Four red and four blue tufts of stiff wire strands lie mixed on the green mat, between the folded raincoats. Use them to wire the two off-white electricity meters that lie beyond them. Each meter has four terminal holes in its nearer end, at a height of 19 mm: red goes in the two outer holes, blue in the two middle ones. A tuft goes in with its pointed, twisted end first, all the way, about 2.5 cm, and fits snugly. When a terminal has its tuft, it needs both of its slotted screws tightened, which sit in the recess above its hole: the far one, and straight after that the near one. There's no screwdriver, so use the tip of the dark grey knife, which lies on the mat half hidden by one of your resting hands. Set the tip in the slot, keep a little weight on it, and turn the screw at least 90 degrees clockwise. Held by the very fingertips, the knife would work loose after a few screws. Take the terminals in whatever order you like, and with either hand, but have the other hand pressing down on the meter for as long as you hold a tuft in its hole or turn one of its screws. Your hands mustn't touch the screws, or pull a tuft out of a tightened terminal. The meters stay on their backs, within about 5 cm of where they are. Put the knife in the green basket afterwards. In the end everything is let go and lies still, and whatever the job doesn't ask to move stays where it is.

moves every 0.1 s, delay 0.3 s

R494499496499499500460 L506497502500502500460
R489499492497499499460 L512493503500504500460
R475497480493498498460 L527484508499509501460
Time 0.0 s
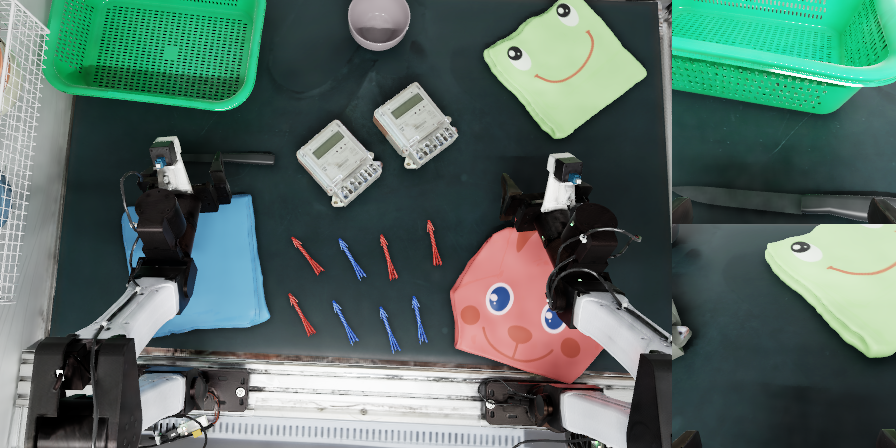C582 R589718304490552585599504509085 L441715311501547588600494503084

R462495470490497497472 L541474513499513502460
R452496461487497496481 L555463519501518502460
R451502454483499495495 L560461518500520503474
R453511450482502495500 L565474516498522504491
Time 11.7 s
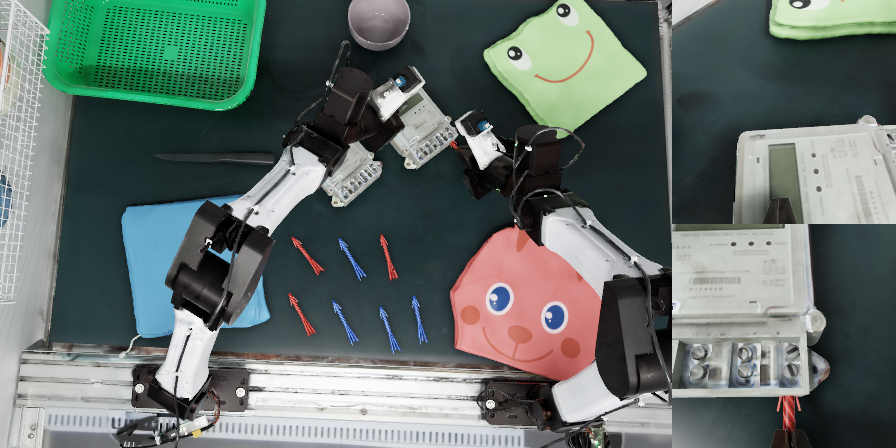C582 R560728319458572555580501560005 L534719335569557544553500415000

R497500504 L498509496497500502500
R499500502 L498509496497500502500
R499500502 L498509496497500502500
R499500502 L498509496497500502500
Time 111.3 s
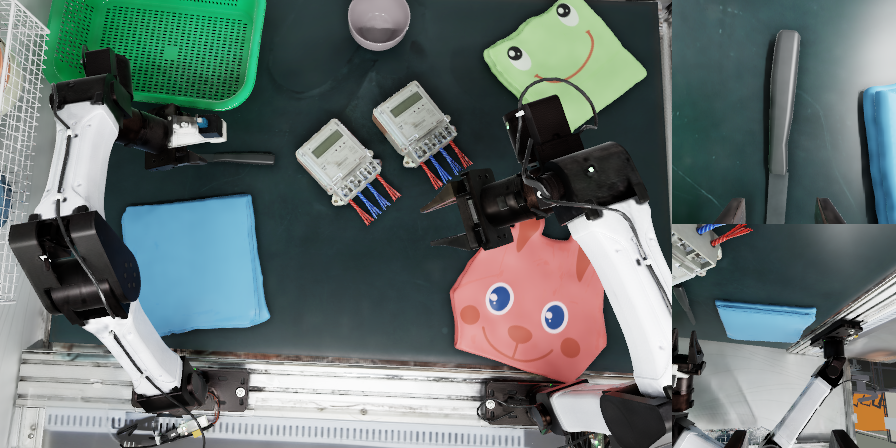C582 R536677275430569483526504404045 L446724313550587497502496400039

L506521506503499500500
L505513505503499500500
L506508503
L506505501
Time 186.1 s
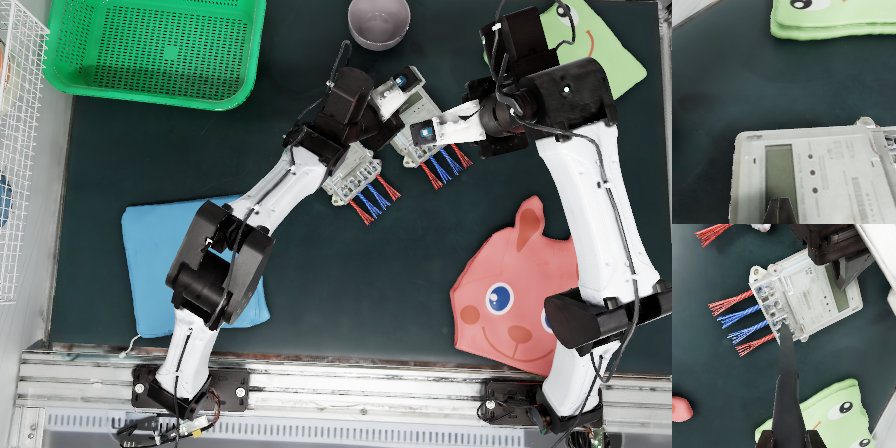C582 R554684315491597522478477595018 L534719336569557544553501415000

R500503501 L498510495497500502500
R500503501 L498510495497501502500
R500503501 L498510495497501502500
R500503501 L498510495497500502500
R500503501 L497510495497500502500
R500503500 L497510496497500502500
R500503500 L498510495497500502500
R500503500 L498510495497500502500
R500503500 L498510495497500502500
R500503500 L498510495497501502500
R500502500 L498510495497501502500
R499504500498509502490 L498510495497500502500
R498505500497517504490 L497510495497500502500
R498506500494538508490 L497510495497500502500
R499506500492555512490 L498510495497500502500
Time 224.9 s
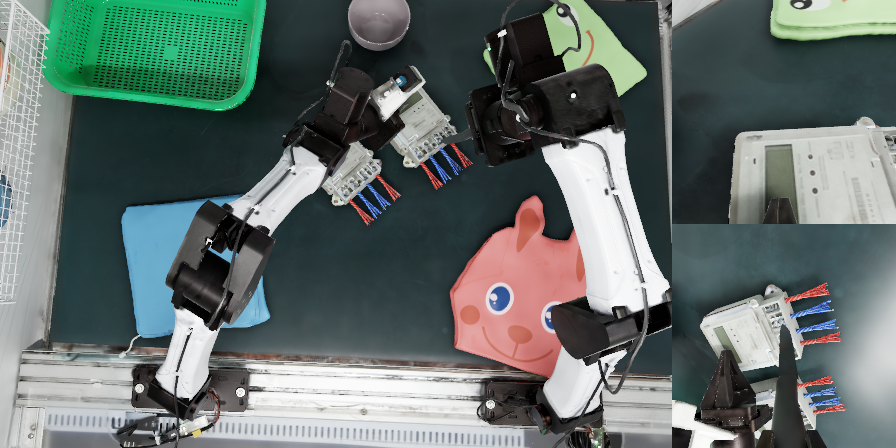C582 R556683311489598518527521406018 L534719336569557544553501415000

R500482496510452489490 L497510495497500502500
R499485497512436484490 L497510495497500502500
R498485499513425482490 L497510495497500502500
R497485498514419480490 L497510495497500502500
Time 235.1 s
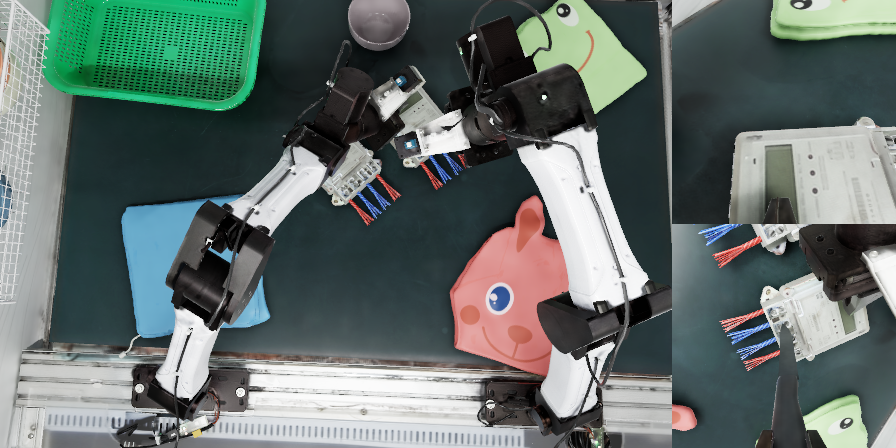C582 R549685312491598519473479594018 L534719336569557544553501415000

L498510495497501502500
R501484497503500501490 L498510495497500502500
R503469494506500502490 L497510495497500502500
R502470494506500502490 L497510495497500502500
R502476494505500502490 L497510495497500502500
R503484491 L497510495497500502500
R503486491 L497510495497500502500
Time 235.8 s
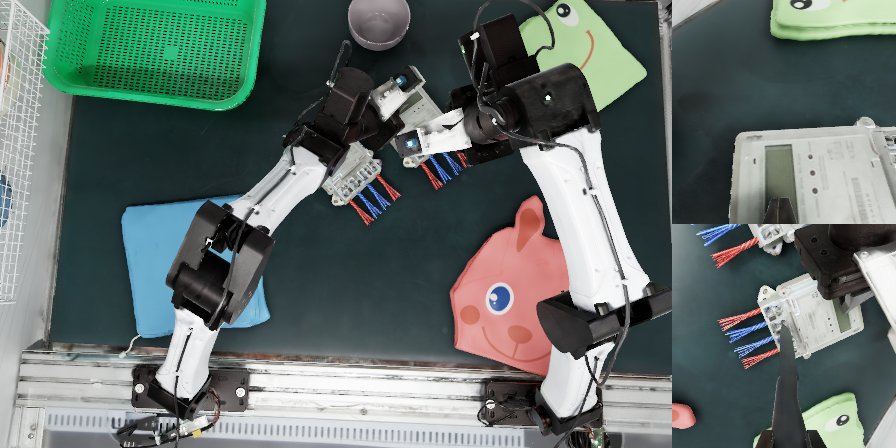C582 R548681313490597522473476593018 L534719336569557544553501415000

R503487491 L498510495497501502500
R502490491 L498510495497501502500
R502496493499500499490 L497510495497500502500
R500504496497500499490 L497510495497500502500
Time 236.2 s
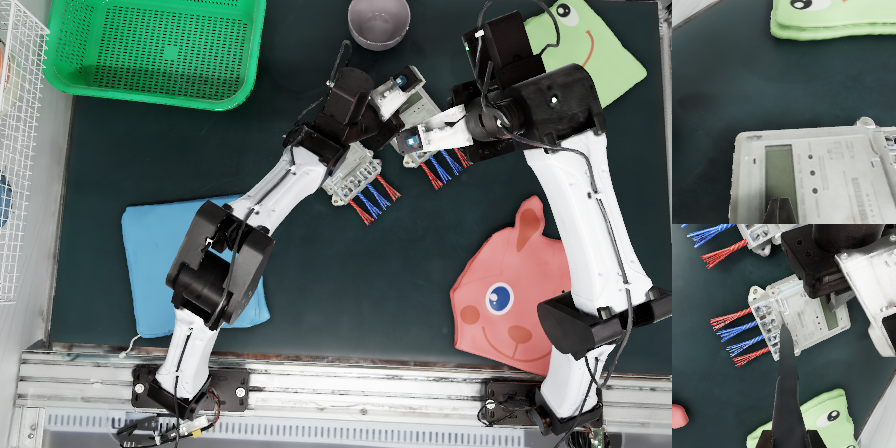C582 R548680313489596524473474593018 L534719336569557544553501415000

R500511499496500498490 L497510495497500502500
R499513500497500498490 L497510495497500502500
R499516500496500498490 L497510495497500502500
R499519500496500498490 L497510495497500502500
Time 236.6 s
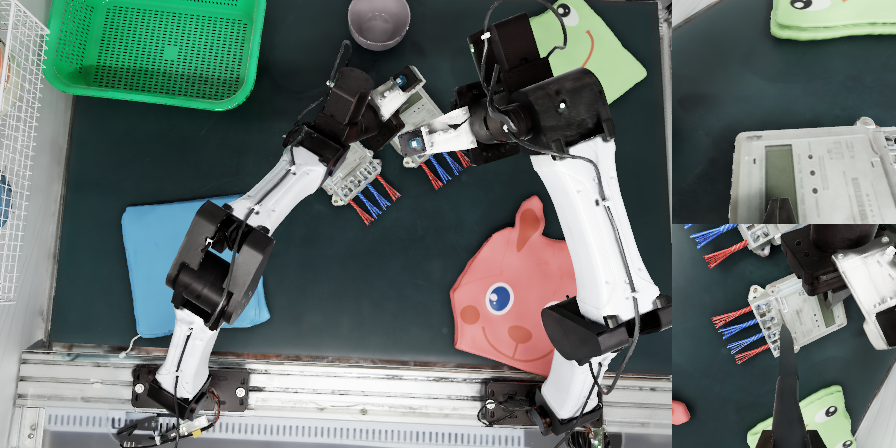C582 R549678312488596525473472592018 L534719336569557544553501415000

R500516500497500498490 L498510495497501502500
R499513500497500499490 L497510495497501502500
R499507500 L497510495497500502500
R499505500 L497510495497500502500
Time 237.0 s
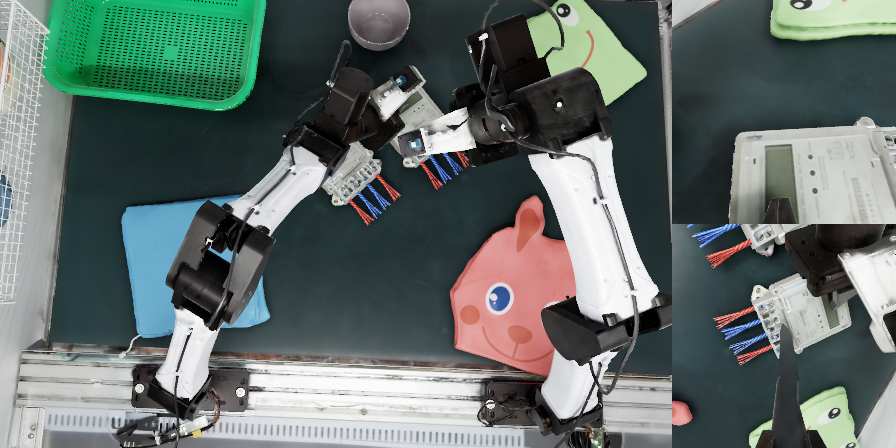C582 R549681312489597523473475593018 L534719336569557544553501415000

R499505500 L497510495497500502500
R499505500 L497510495497500502500
R499505500 L497510495497500502500
R500505500 L497510495497500502500
R500505500 L497510495497501502500
R500505500 L498510495497501502500
R500504500 L498510495497500502500
R500504500 L497510495497500502500
R500503500 L497510496497500502500
L497510495497500502500
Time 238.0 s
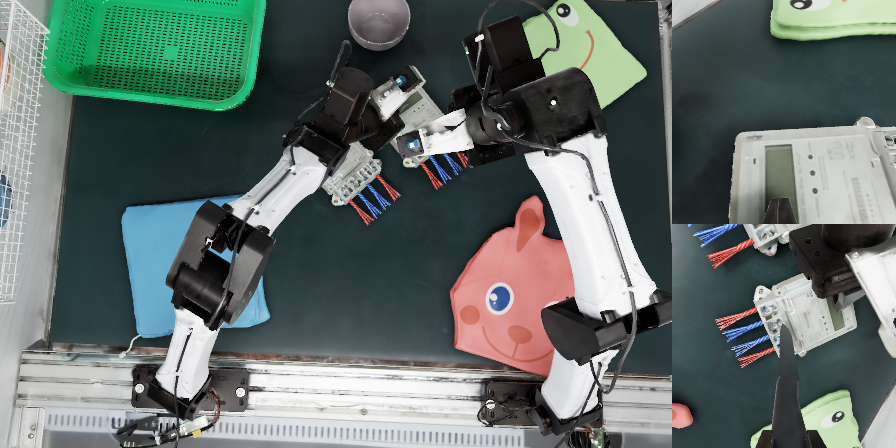C582 R549682312490597522473476593018 L534719336569557544553501415000

L497510495497500502500
L497510495497500502500
L497510495497500502500
R500501500 L498510495497501502500
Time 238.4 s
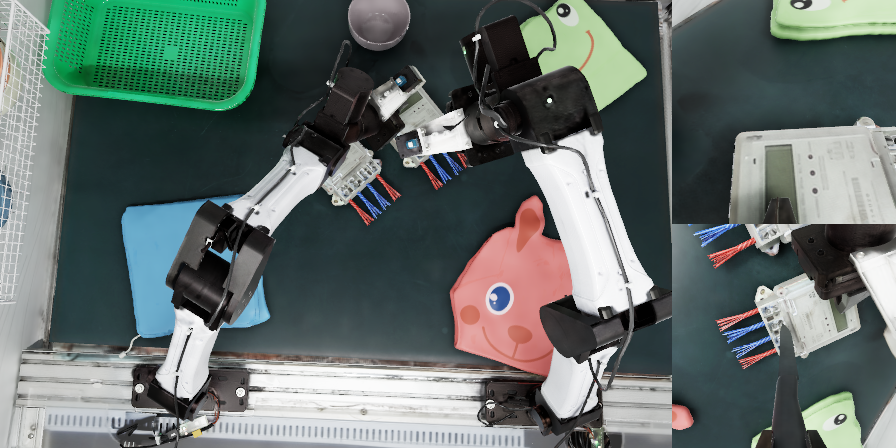C582 R549683312490597521473477593018 L534719336569557544553501415000

R500502500 L497510495497501502500
R500504500 L497510495497500502500
R500505500 L497510495497500502500
R500504500 L497510495497500502500
R500504501 L497510495497500502500
R500504501 L497510495497500502500
R500504501 L497510495497500502500
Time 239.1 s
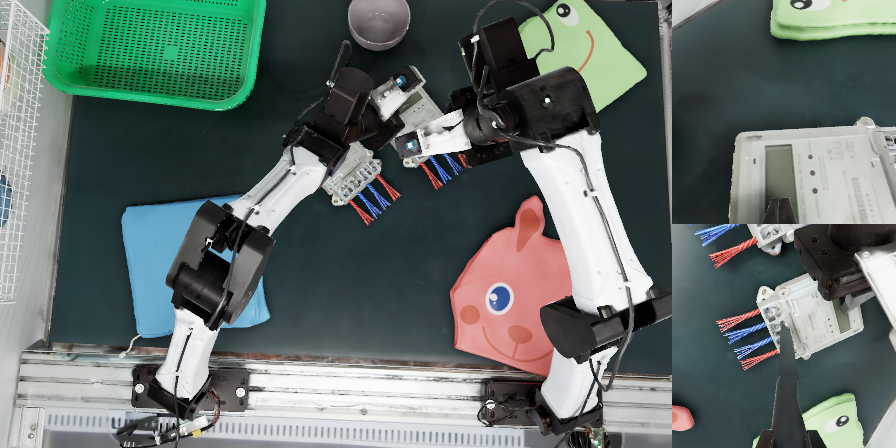C582 R549684312490597521473477593018 L534719336569557544553501415000

R499504501 L497510495497500502500
R500504501 L498510495497501502500
R500504501 L497510495497501502500
R499504501 L497510495497500502500
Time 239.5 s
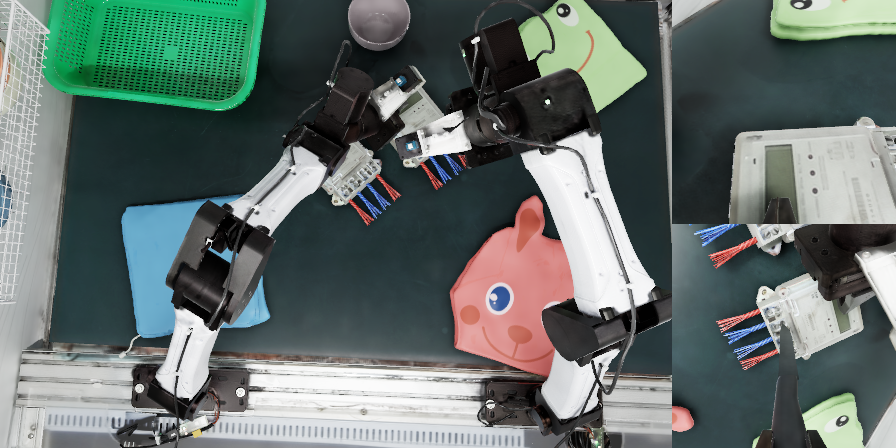C582 R549684312490597521473477593018 L534719336569557544553501415000

R499503501 L497510495497500502500
R499503501 L497510495497500502500
R499503501 L497510495497500502500
R499503501 L497510495497500502500
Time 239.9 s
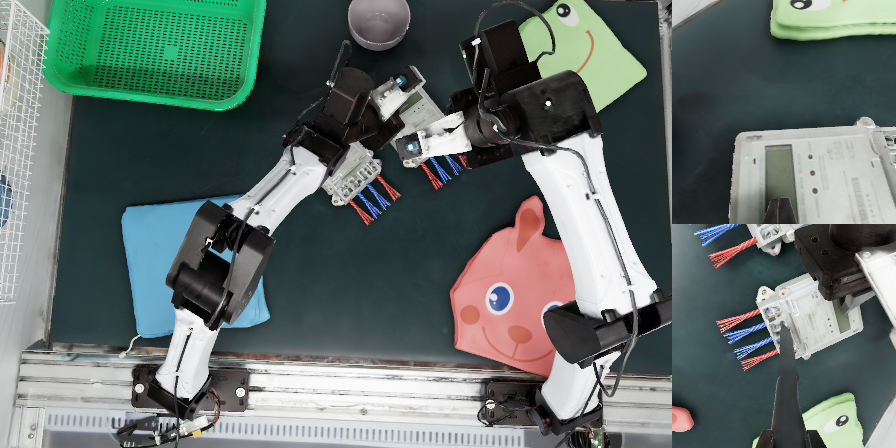C582 R549684312490597522473476593018 L534719336569557544553501415000

R500503501 L497510495497500502500
R500503501 L497510495497500502500
R500501501 L498510495497501502500
R500500501 L498510495497501502500
R501498501 L497510495497500502500
R501496501 L497510495497500502500
R501496501 L497510495497500502500
R502496499 L497510495497500502500
R502493498 L497510495497500502500
R503491498 L497510495497500502500
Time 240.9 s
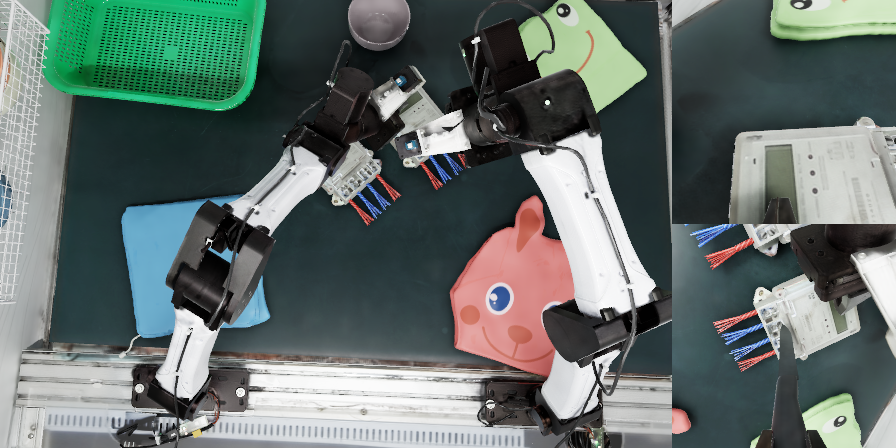C582 R548685313490597522473476593018 L534719336569557544553501415000

R503491498 L497510495497500502500
R503491498 L498510495497501502500
R502492498 L498510495497501502500
R502495498 L498510495497500502500
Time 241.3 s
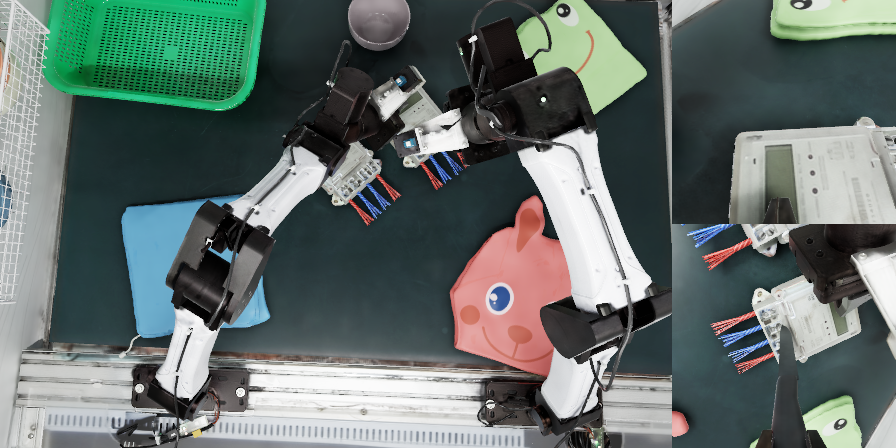C582 R548685313489597522473476593018 L534719336569557544553501415000

R502498498 L497510495497500502500
L497510495497500502500
L497510495497500502500
L497510495497500502500
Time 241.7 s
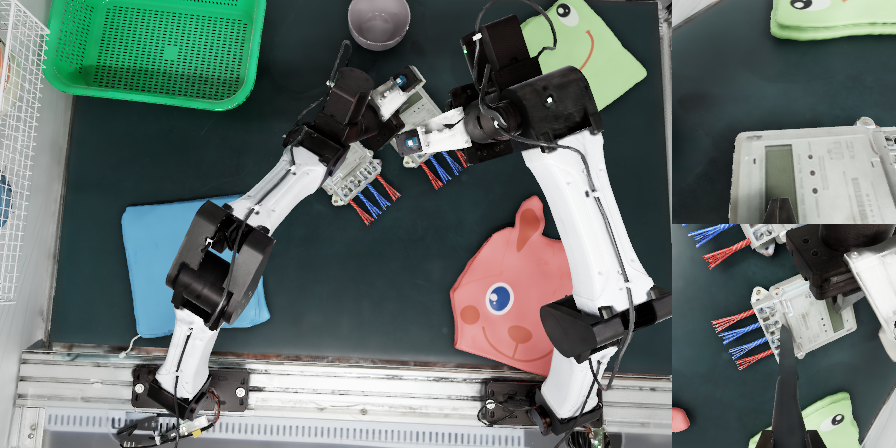C582 R549683313490597522473476593018 L534719336569557544553501415000

L497510495497500502500
L498510495497501502500
R499502501 L498510495497501502500
R499504501 L498510495497501502500
R499506501 L497510495497500502500
R499508501 L497510495497500502500
R499505501 L497510495497500502500
R499505501 L497510495497500502500
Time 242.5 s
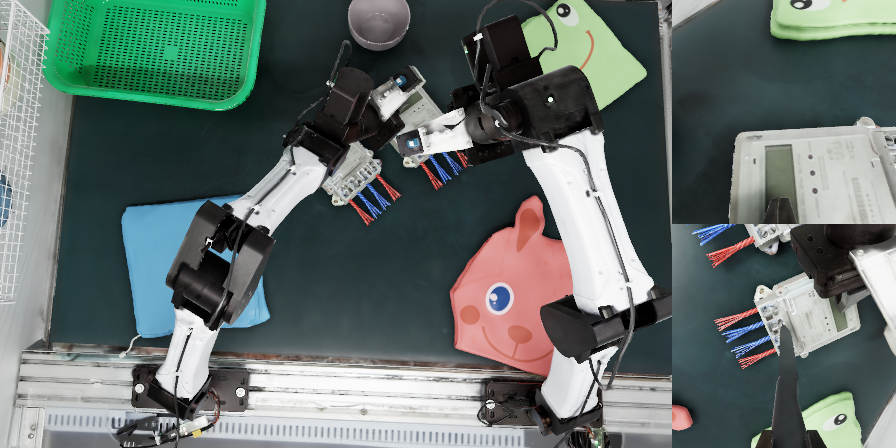C582 R549684312490597521473477594018 L534719336569557544553501415000

R499505501 L497510495497500502500
R499505501 L497510495497500502500
R499505501 L497510495497500502500
R499505501 L497510495497500502500
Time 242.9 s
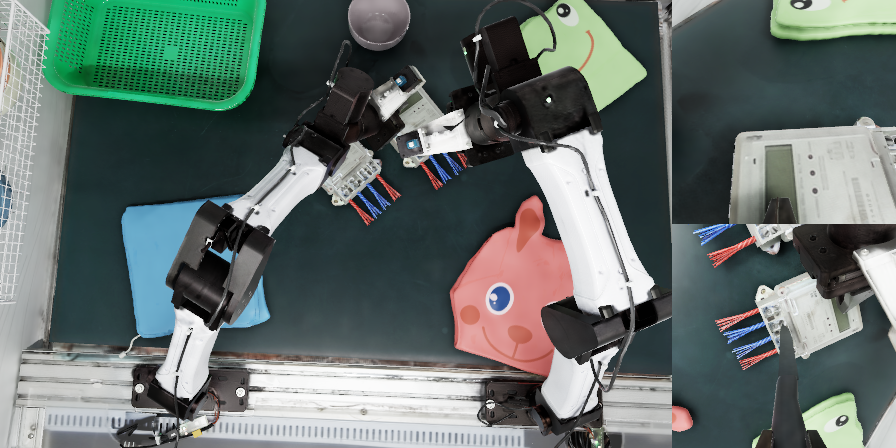C582 R549684312490597521473477594018 L534719336569557544553501415000

R499504501 L498510495497501502500
R499504502 L498510495497501502500
R499504502 L497510495497500502500
R499504502 L497510495497500502500
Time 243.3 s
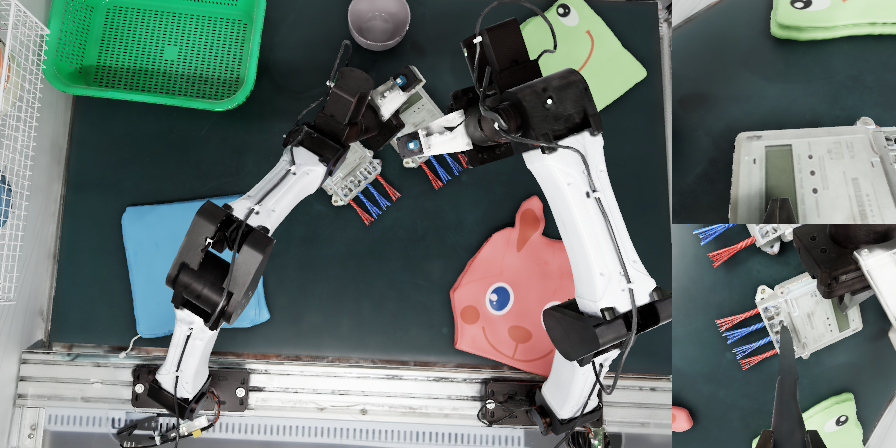C582 R549684312490597522473476593018 L534719336569557544553501415000

R499504501 L497510495497500502500
R500504500 L497510495497500502500
R500504500 L497510495497500502500
R500503500 L497510495497500502500
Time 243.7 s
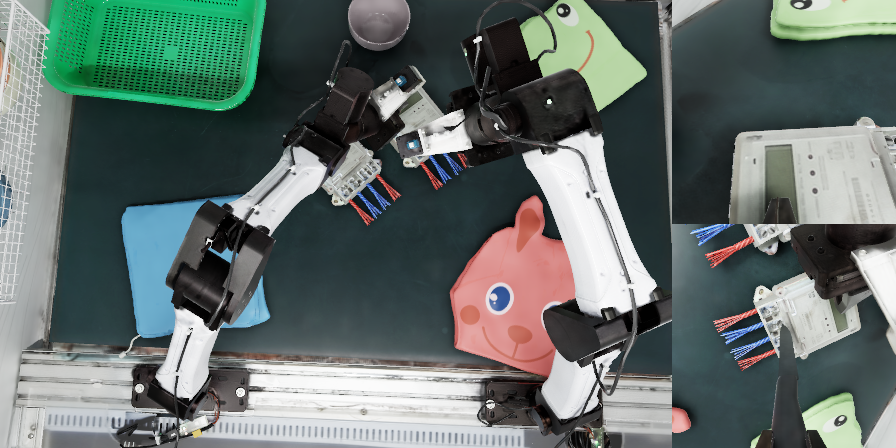C582 R549684312489597522473476593018 L534719336569557544553501415000

L497510495497500502500
R501499498 L497510495497501502500
R501499498 L498510495497501502500
R501499498 L497510495497500502500
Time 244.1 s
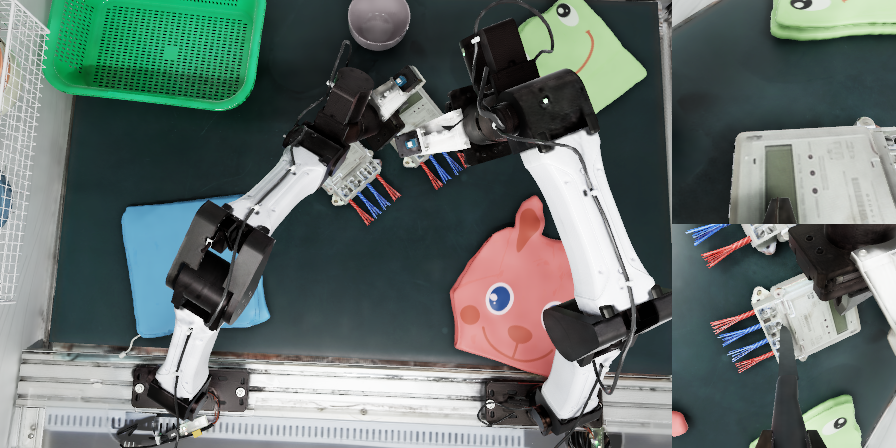C582 R549685313489597522473476593018 L534719336569557544553501415000

L497510495497500502500
R502483496502500500490 L497510495497500502500
R503467492505500501490 L497510495497500502500
R503468492505500501490 L497510495497500502500
R503474492504500501490 L497510495497500502500
R503480492503500501490 L497510495497500502500
R503481493503500501490 L498510495497501502500
R502482494504500501490 L497510495497501502500
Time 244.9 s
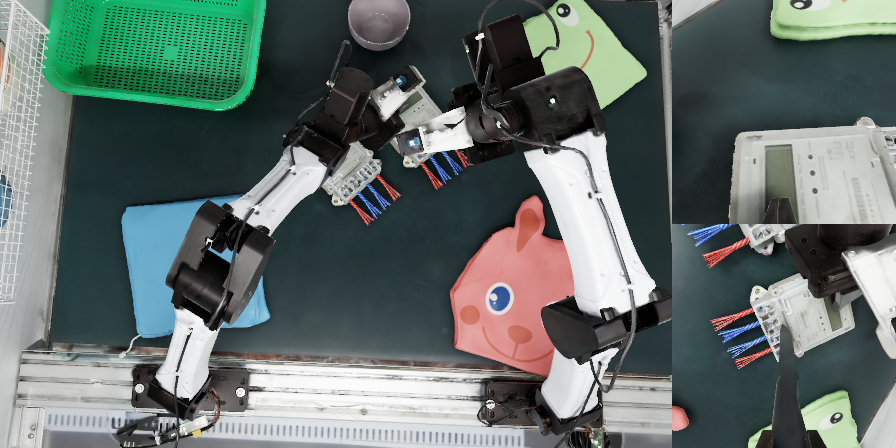C582 R549682312489597522473475593018 L534719336569557544553501415000

R501483495504500501490 L497510495497500502500
R500487497503500501490 L497510495497500502500
R500491499 L497510495497500502500
R500494500502500500490 L497510495497500502500
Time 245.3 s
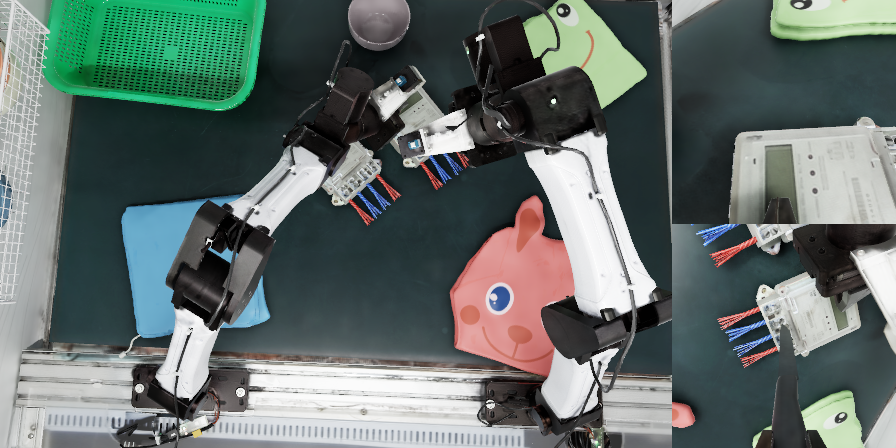C582 R549682312490597521473477593018 L534719336569557544553501415000

R500497500501500500490 L497510495497500502500
R500499501 L498510495497500502500
R499499501 L497510495497501502500
R500497501 L497510495497501502500
R500495500 L497510495497500502500
R500495500 L497510495497500502500
R500495499 L497510495497500502500
R500495499 L497510495497500502500
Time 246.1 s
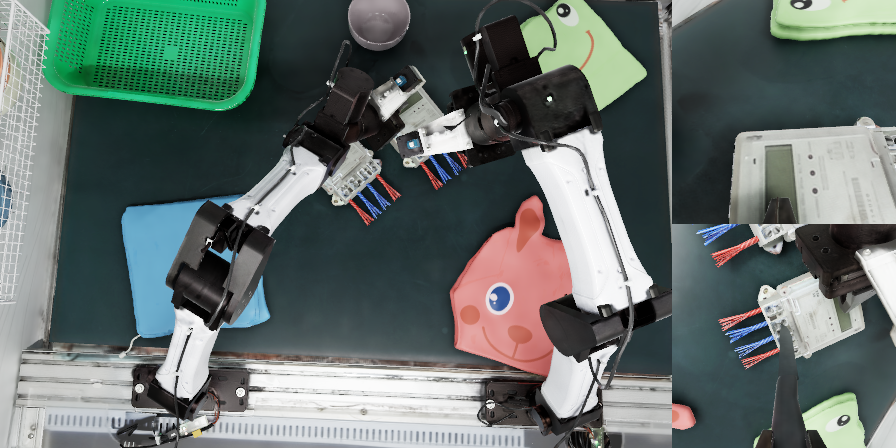C582 R549684312490597520473478594018 L534719336569557544553501415000

R500495499 L497510495497500502500
R500495499 L497510495497500502500
R500495500 L497510495497500502500
R500495500 L497510495497501502500
R500495500 L498510495497501502500
R500495500 L497510495497500502500
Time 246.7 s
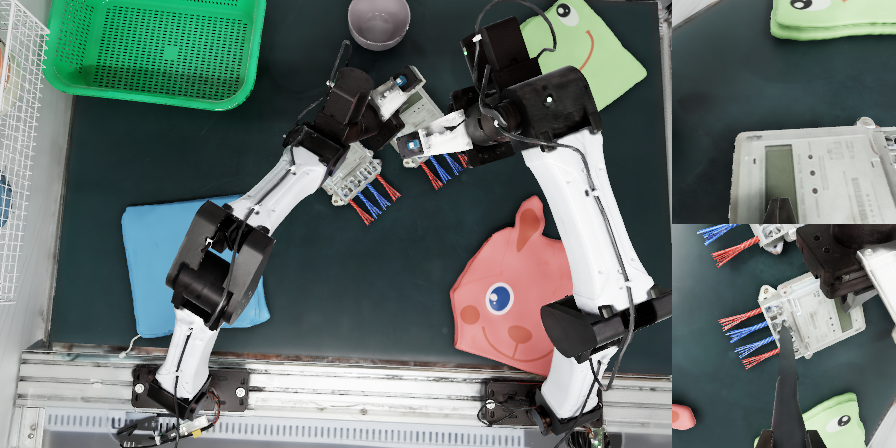C582 R549684312490597520473478594018 L534719336569557544553501415000

R500495500 L497510495497500502500
R500495500 L497510495497500502500
R500496500501500500490 L497510495497500502500
R500496500 L497510495497500502500
R500498500500500500490 L497510495497500502500
R499500501 L497510495497501502500
R499502502499500500490 L498510495497501502500
R498504502 L497510495497500502500
R498504502 L497510495497500502500
R499507502 L497510495497500502500
R499507501 L497510495497500502500
R499507501 L497510495497500502500
R499507501 L497510495497500502500
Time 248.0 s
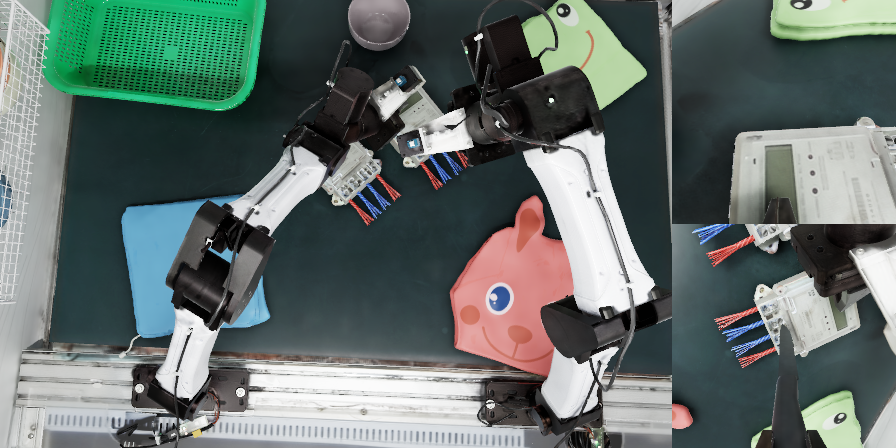C582 R549683312490597522473476593018 L534719336569557544553501415000

R499507501 L497510495497500502500
R499507501 L498510495497501502500
R499506501 L497510495497501502500
R499507501 L497510495497500502500
R499506501 L497510495497500502500
R499504501 L497510495497500502500
R499502500 L497510495497500502500
R500502499 L497510495497500502500
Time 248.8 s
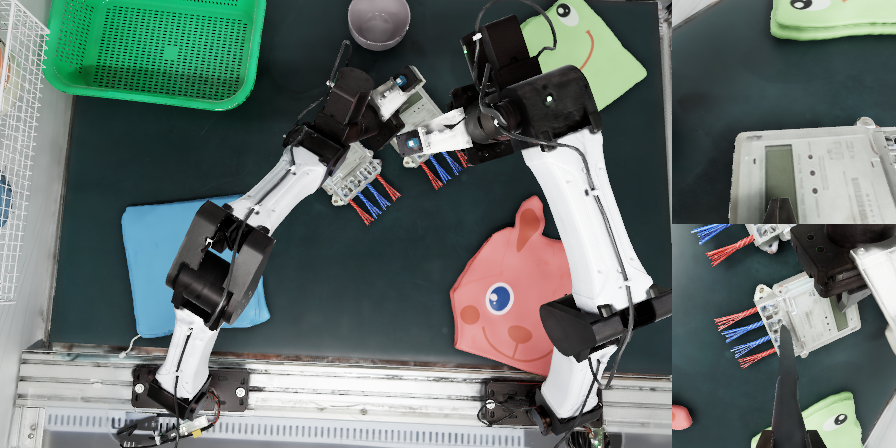C582 R549684313490597521473477594018 L534719336569557544553501415000

R500502499 L497510495497500502500
R500502499 L497510495497501502500
R500502499 L497510495497500502500
R500502499 L497510495497500502500
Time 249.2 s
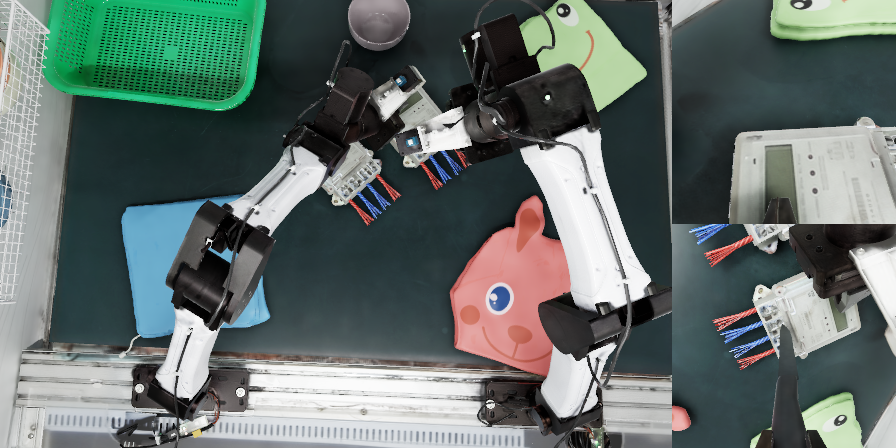C582 R549684313490597521473477594018 L534719336569557544553501415000

R500502499 L497510495497500502500
R500502499 L497510495497500502500
R500502499 L497510495497500502500
R500502499 L497510495497500502500
R502486494502500501490 L497510495497501502500
R504471490506500502490 L498510495497501502500
R503471490505500502490 L498510495497500502500
R503472490505500502490 L497510495497500502500
R502475494505507504490 L497510495497500502500
R502477496504513506490 L497510495497500502500
R502478497503522508490 L497510495497500502500
R502480498502528509490 L497510495497500502500
R502481498502529509490 L497510495497501502500
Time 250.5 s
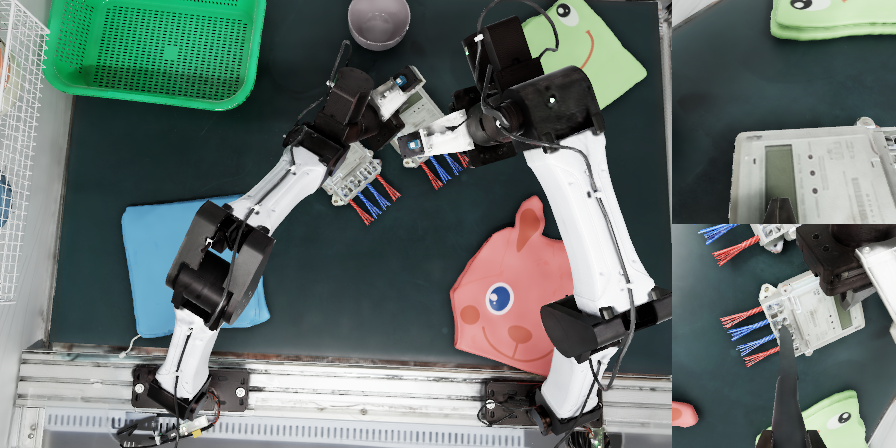C582 R550683311490597521477478595018 L534719336569557544553501415000

R502481498502528509490 L497510495497501502500
R502485500502520506490 L497510495497500502500
R501488501502513504490 L497510495497500502500
R501490503503507503490 L497510495497500502500
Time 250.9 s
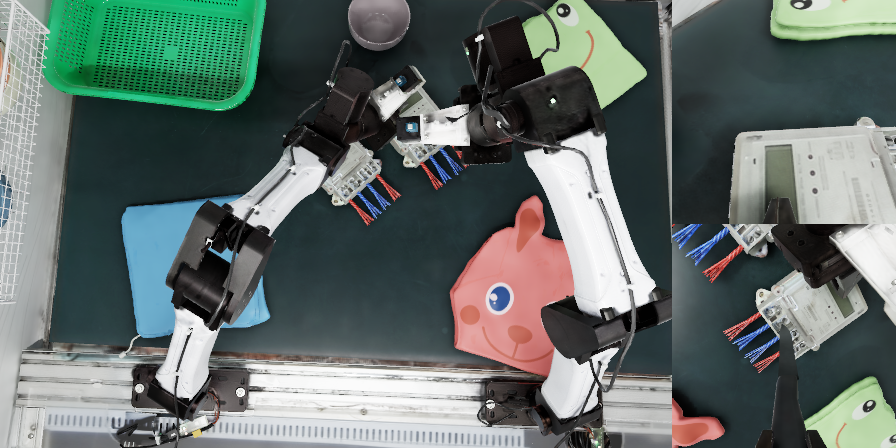C582 R550683311491598520501481598018 L534719336569557544553501415000

R500493504503505502490 L497510495497500502500
R500494504502503502490 L497510495497500502500
R500496504502503501490 L497510495497500502500
R500496504502502501490 L497510495497501502500
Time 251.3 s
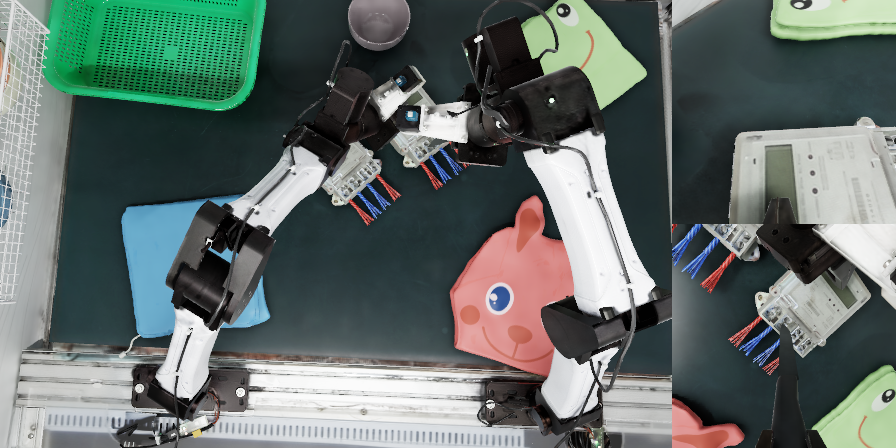C582 R550683311491598519511482598018 L534719336569557544553501415000

R500495505503502501490 L497510495497501502500
R500494505503502501490 L497510495497500502500
R500494505503502501490 L497510495497500502500
R500494504503502501490 L497510495497500502500
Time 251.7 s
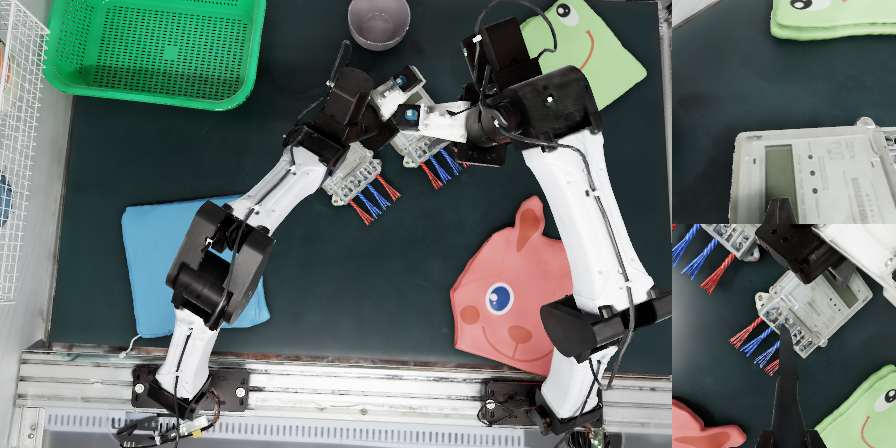C582 R550684311491598519511482598018 L534719336569557544553501415000

R500494505503502501490 L497510495497500502500
R500494504503501501490 L497510495497500502500
R500494503 L497510495497500502500
R501496502 L498510495497501502500
R501496502 L498510495497501502500
R501496501 L497510495497500502500
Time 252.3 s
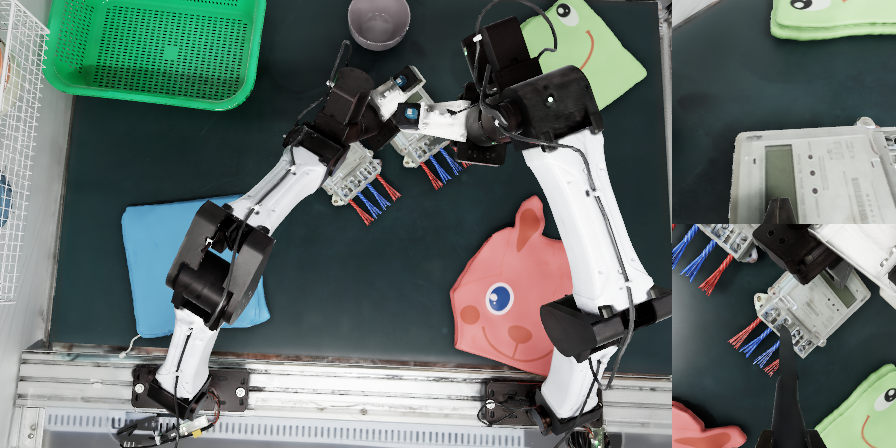C582 R550683311491598519512482598018 L534719336569557544553501415000

R501496501 L497510495497500502500
R501497500 L497510495497500502500
R501497500 L497510495497500502500
R501497500 L497510495497500502500
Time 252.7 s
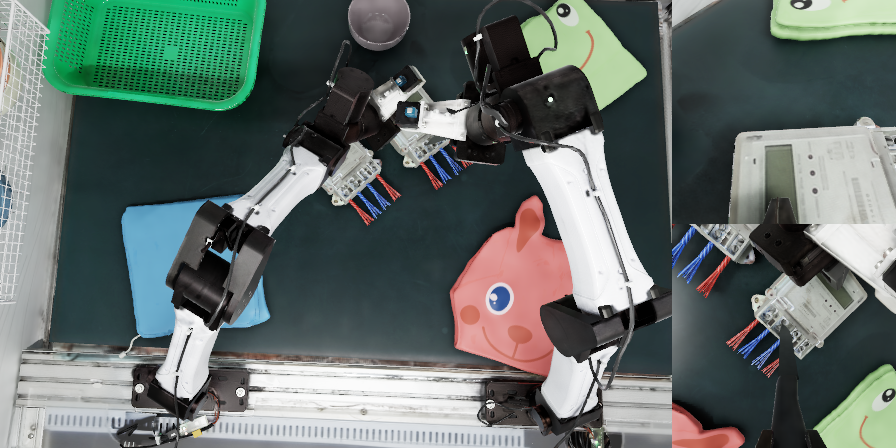C582 R549683312490597520513481597018 L534719336569557544553501415000

R501497499 L497510495497500502500
R501497499 L497510495497500502500
R501497499 L497510495497501502500
R501497499 L497510495497501502500
R501497499 L498510495497501502500
R500498499 L497510495497500502500
R500498499 L497510495497500502500
R500498499 L497510495497500502500
L497510495497500502500
L497510495497500502500
L497510495497500502500
L497510495497500502500
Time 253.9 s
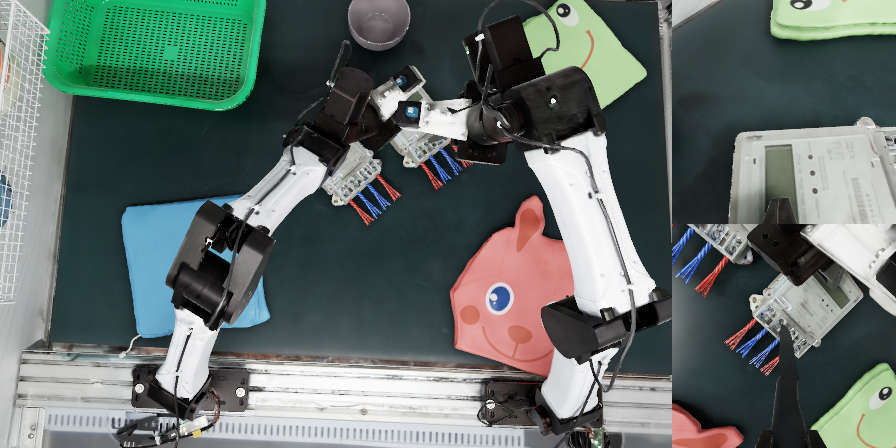C582 R550682312490597521513480597018 L534719336569557544553501415000

L497510495497500502500
L497510495497501502500
L498510495497501502500
R500503500 L498510495497500502500
R500504501 L497510495497500502500
R500505502499500500490 L497510495497500502500
R499504503 L497510495497500502500
R499505503499500500490 L497510495497500502500
R498507503498500499490 L497510495497501502500
R498507503 L497510495497501502500
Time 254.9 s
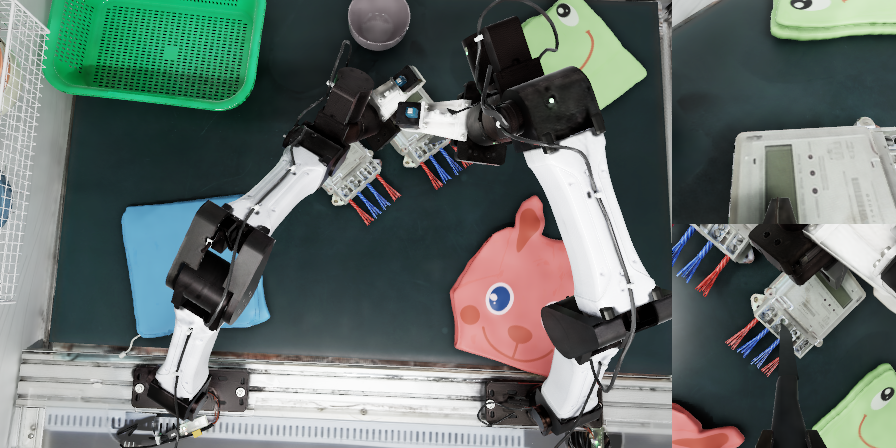C582 R550683312490597521513480597018 L534719336569557544553501415000

R498507503 L497510495497500502500
R499510503 L497510495497500502500
R499511503 L497510496497500502500
R499511503 L497510495497500502500
R499511503 L497510495497500502500
R499510502 L497510495497500502500
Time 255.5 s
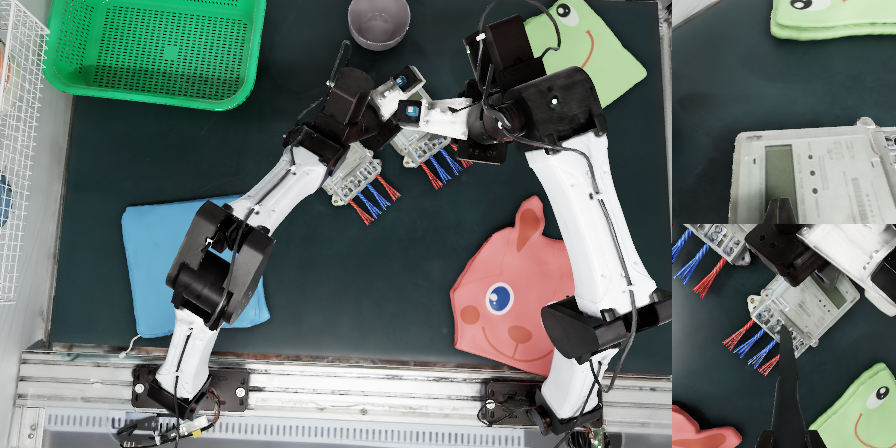C582 R549682312490597522513479597018 L534719336569557544553501415000

R500506501 L497510495497500502500
R500502500 L497510495497501502500
R500502500 L497510495497501502500
R500502500 L497510495497500502500
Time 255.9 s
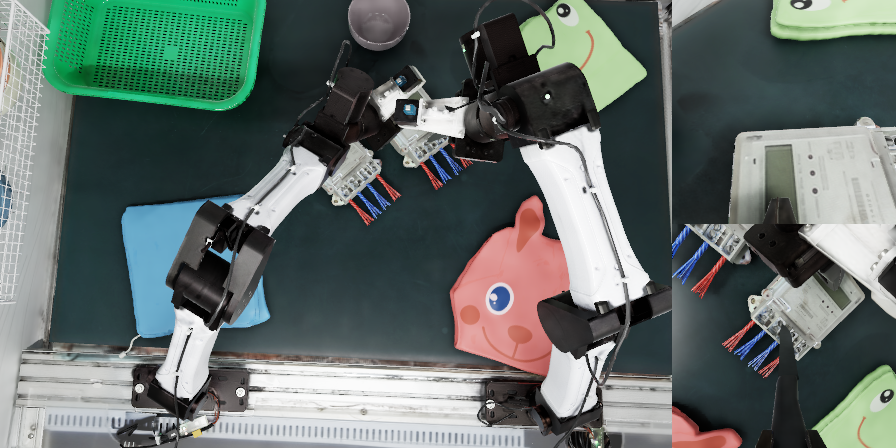C582 R549684313491598520513481597018 L534719336569557544553501415000

R500502500 L497510495497500502500
R500502500 L497510495497500502500
R500502500 L497510495497500502500
R500502500 L497510495497500502500
R500502500 L497510495497500502500
L497510495497501502500
R500502500 L497510495497500502500
R499501499 L497510495497500502500
R497500497500499500490 L497510495497500502500
R496500497 L497510495497500502500
R496500497 L497510495497501502500
R496500496 L497510495497501502500
R496500496 L497510495497500502500
R498502498 L497510495497500502500
R500503499 L497510496497500502500
R500503499 L497510495497500502500
R500503498 L497510495497500502500
R500503498 L497510495497500502500
R500503498 L497510495497500502500
R500503498 L497510495497501502500
R500503498 L497510495497501502500
R500503498 L497510495497500502500
R500503498 L497510495497500502500
R500503498 L497510495497500502500
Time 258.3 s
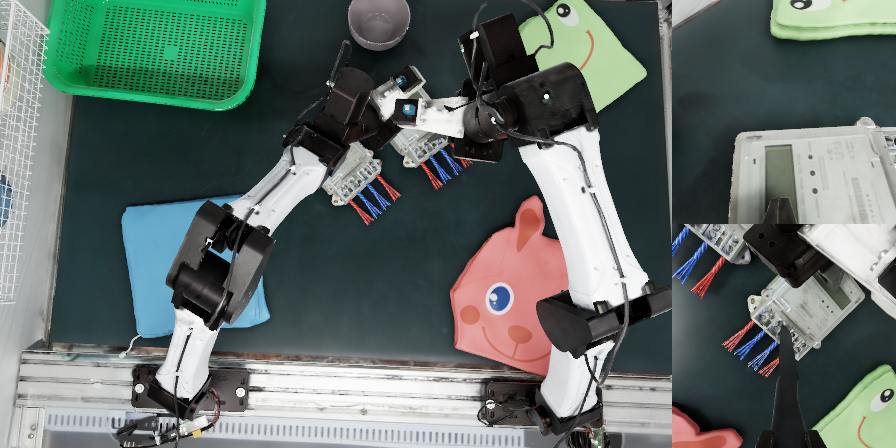C582 R549684313491597520513481597018 L534719336569557544553501415000

R500503498 L497510495497500502500
R499503498 L497510495497500502500
R499503498 L497510495497500502500
R500503498 L497510495497500502500
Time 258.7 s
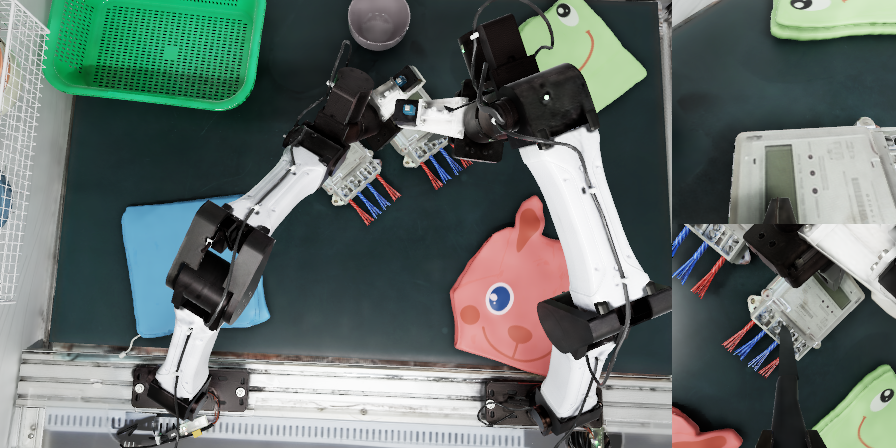C582 R549684313491597521513481597018 L534719336569557544553501415000

R500502498 L497510495497500502500
R500500498 L497510495497501502500
R500499498499500500490 L497510495497501502500
R500497499 L497510495497500502500
R499497500 L497510495497500502500
R499497500 L497510495497500502500
R499497500 L497510495497500502500
R499497500 L497510495497500502500
R500497500 L498510495497501502500
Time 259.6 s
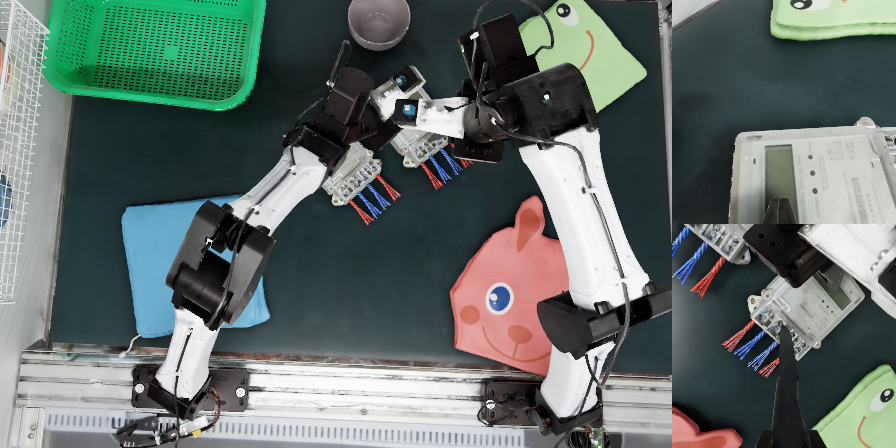C582 R549684313491598520513481597018 L534719336569557544553501415000

R500497499 L497510495497501502500
R500497499 L497510495497500502500
R499497499 L497510495497500502500
R500497499 L497510495497500502500
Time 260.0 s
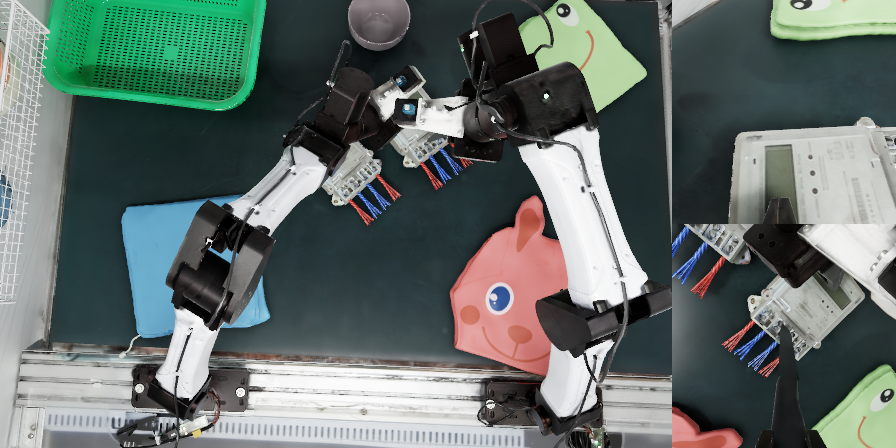C582 R549684313491598520513481597018 L534719336569557544553501415000

R500497499 L497510495497500502500
R500497499 L497510495497500502500
R500497499 L497510495497500502500
R500497499 L497510495497500502500
R499498499 L497510495497501502500
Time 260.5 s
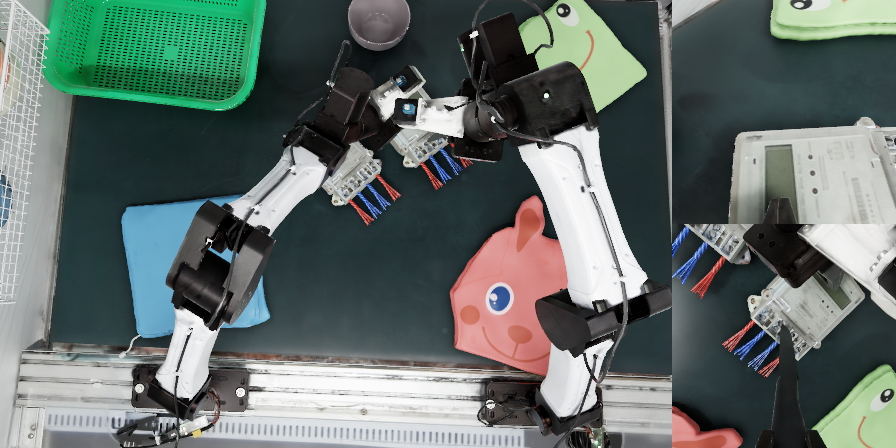C582 R549684313491598520513481597018 L534719336569557544553501415000

R498498499 L497510495497501502500
R498498499 L497510495497500502500
R498499499 L497510495497500502500
R498499499 L497510495497500502500
R498499499 L497510495497500502500
R498499499 L497510495497500502500
R498499499 L497510495497500502500
R498499499 L497510495497501502500
R498499499 L498510495497501502500
R498499499 L497510495497500502500
